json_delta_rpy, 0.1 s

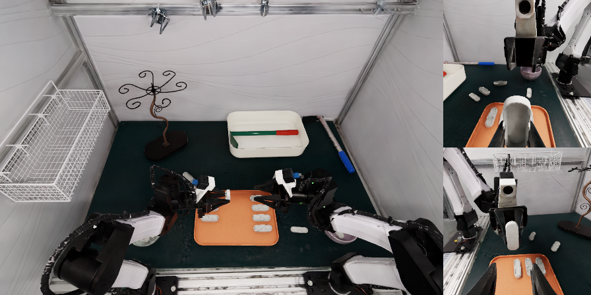R 218 -53 218, 9 99 -3, 99 -10 -4, 38. L 220 50 190, 7 -100 -6, -100 -7 -1, 23. Camera -142 77 865, 65 -3 -76, -3 -100 1

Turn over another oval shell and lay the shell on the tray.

{"right": {"position": {"x": 2.2, "y": -4.7, "z": -2.6}, "rotation": {"roll": -2.6, "pitch": 2.3, "yaw": -2.0}, "grip": 0.42}, "left": {"position": {"x": -0.3, "y": 1.0, "z": -1.4}, "rotation": {"roll": 3.2, "pitch": -0.1, "yaw": -0.1}, "grip": 0.19}}
